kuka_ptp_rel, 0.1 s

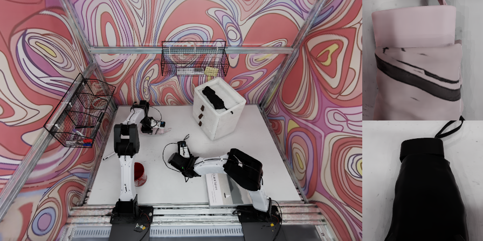R joints 63 120 69 -10 39 46, 301 50 19, 74 6 -67, 10 -99 3, 42. L joints -2 138 115 -58 8 91, 502 269 18, 16 -14 -98, -99 4 -16, 47. Camera -131 68 882, 64 0 -77, -1 -100 0

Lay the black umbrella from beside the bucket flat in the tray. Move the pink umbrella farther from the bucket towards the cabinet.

R: PTP_REL {A1 0.00, A2 -1.65, A3 0.74, A4 -1.91, A5 0.01, A6 -0.03}
R: GRIP(0.0)
L: PTP_REL {A1 -0.08, A2 -0.30, A3 1.60, A4 -1.70, A5 -0.15, A6 -0.12}
L: GRIP(3.5)
